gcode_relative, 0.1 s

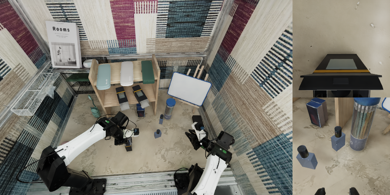R 210 -297 209, 77 48 -41, 53 -85 0, 25. L 220 81 127, 3 -30 -95, -100 -7 -1, 32. Camera -83 -31 900, 64 -4 -77, -6 -100 0

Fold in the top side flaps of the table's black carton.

T1 G91 G1 X0.0 Y0.0 Z0.0 A0.0 B0.0 C0.0 S22.4
T2 G91 G1 X-0.5 Y0.4 Z-4.4 A0.0 B0.0 C0.0 S31.1
